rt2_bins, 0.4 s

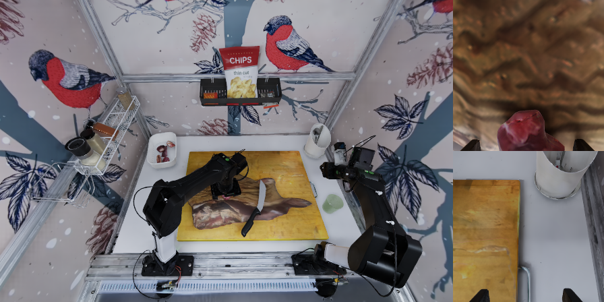R 344 -393 197, 70 0 -72, -1 -100 0, 53. L 250 70 121, 2 1 -100, 19 -98 -1, 68. Camera -126 62 876, 65 0 -76, -1 -100 -1

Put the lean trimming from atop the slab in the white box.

0 128 128 128 128 128 128 95 129 128 132 128 128 128 108
